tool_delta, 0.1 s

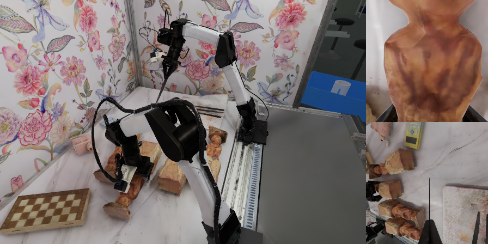R -89 441 977, -35 86 -37, 35 49 80, 2. L -180 643 523, 2 100 -1, -96 3 26, 77. Camera 675, -1 59 80, 100 1 0

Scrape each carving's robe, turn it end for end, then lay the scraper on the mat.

R500500500500500500498 L501498442500500500459
